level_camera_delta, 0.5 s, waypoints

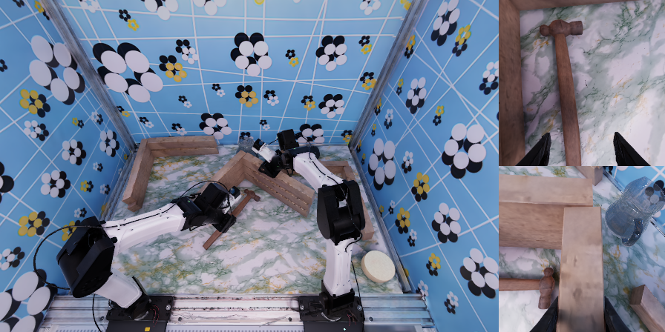R 49 736 601, -52 75 41, 58 -4 81, 35. L -92 779 399, 36 85 37, 72 0 -69, 61. Camera 882, -1 77 64, 100 1 0

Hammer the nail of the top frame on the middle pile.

R502502501500501499465 L506512534504492497499
